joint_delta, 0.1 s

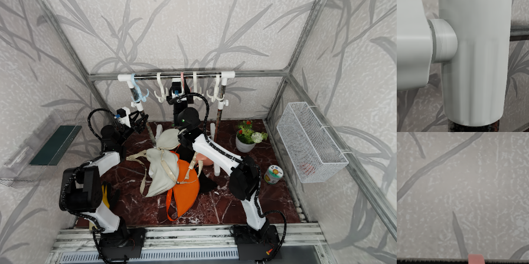R joints 45 119 113 45 36 -28, 462 16 534, 86 2 52, 1 -100 2, 33. L joints 3 98 58 54 37 -9, 489 232 328, 81 -56 19, -57 -82 1, 55. Camera -116 -52 897, 65 0 -76, -2 -100 -1

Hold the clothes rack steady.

R499500499503502498499 L500500500500500500499
